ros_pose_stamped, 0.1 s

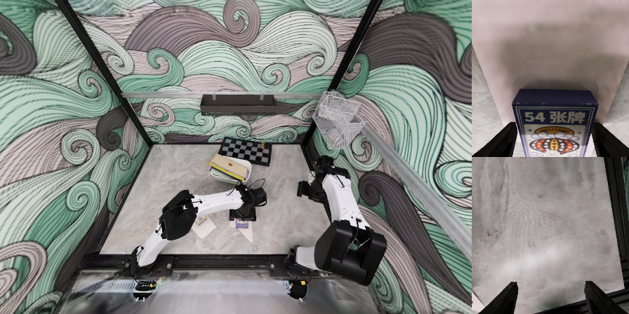R 255 -395 144, 14 -5 -99, -33 -94 0, 69. L 198 -94 19, -1 1 -100, -1 -100 -1, 79. Camera -59 -63 801, 65 0 -76, 0 -100 0
right_pose: {position: {x: 0.2546, y: -0.3946, z: 0.1444}, orientation: {x: 0.983, y: -0.169, z: 0.072, w: 0.013}}
right_gripper: {position: 0.0692}
left_pose: {position: {x: 0.1985, y: -0.0938, z: 0.0192}, orientation: {x: -1.000, y: 0.006, z: 0.004, w: 0.005}}
left_gripper: {position: 0.0794}

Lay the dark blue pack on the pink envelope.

right_pose: {position: {x: 0.2547, y: -0.3946, z: 0.1445}, orientation: {x: 0.983, y: -0.169, z: 0.073, w: 0.014}}
right_gripper: {position: 0.0698}
left_pose: {position: {x: 0.1984, y: -0.0946, z: 0.0213}, orientation: {x: -1.000, y: 0.006, z: 0.004, w: 0.001}}
left_gripper: {position: 0.0798}
